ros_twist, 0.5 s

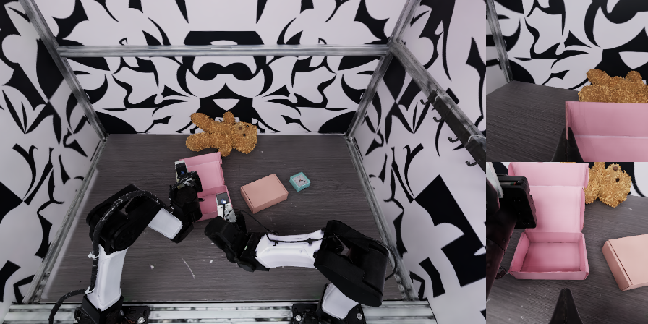R 279 -3 123, 85 23 -48, 27 -96 1, 0. L 443 147 138, 95 30 0, 30 -95 -1, 0. Camera -120 -52 878, 63 -2 -78, -1 -100 1

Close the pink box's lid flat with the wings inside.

right_twist: {linear: {x: 0.000, y: 0.000, z: 0.000}, angular: {x: 0.00, y: 0.00, z: 0.00}}
right_gripper: {position: 0.000}
left_twist: {linear: {x: 0.000, y: 0.001, z: 0.000}, angular: {x: -0.01, y: -0.01, z: -0.01}}
left_gripper: {position: 0.022}
